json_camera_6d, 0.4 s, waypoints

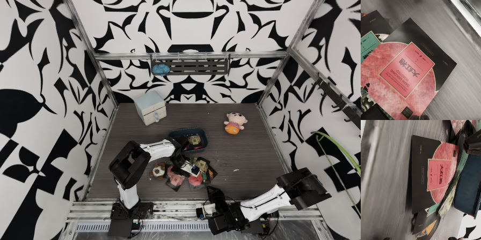R 150 369 782, -36 -25 90, -24 -91 -34, 42. L 38 301 832, 44 80 41, -58 60 -55, 0. Camera 883, 0 -63 -78
{"right": {"position": [0.150, 0.369, 0.782], "rotation": [-0.901, 0.342, -0.267, -0.242, -0.907, -0.344], "gripper": 0.042}, "left": {"position": [0.038, 0.301, 0.832], "rotation": [0.685, -0.003, -0.729, -0.581, 0.602, -0.549], "gripper": 0.000}}

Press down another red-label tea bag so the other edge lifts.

{"right": {"position": [0.151, 0.367, 0.783], "rotation": [-0.905, 0.339, -0.259, -0.234, -0.902, -0.364], "gripper": 0.042}, "left": {"position": [0.047, 0.309, 0.849], "rotation": [0.633, -0.008, -0.774, -0.604, 0.620, -0.501], "gripper": 0.000}}
